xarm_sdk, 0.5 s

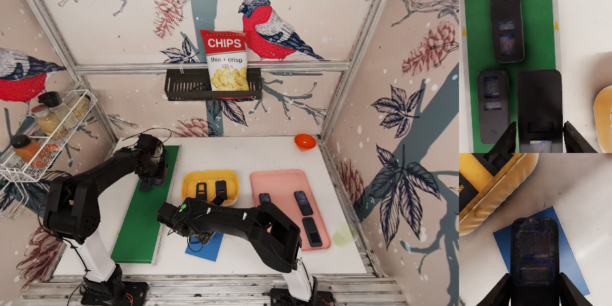R 204 21 84, 39 -14 -91, -57 -81 -12, 46. L 423 247 102, 41 0 -91, -1 -100 0, 46. Camera -131 -86 847, 68 4 -74, 4 -100 -1
right.set_servo_cartesian([204.2, 20.6, 83.6, -172.6, -23.5, -38.0])
right.set_gripper_position(443)
left.set_servo_cartesian([423.5, 247.4, 102.4, -179.8, -24.2, -0.5])
left.set_gripper_position(441)

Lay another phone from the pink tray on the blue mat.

right.set_servo_cartesian([195.5, 34.6, 41.6, -177.8, -24.7, -34.3])
right.set_gripper_position(341)
left.set_servo_cartesian([429.6, 250.0, 71.8, -180.4, -21.5, 1.6])
left.set_gripper_position(340)
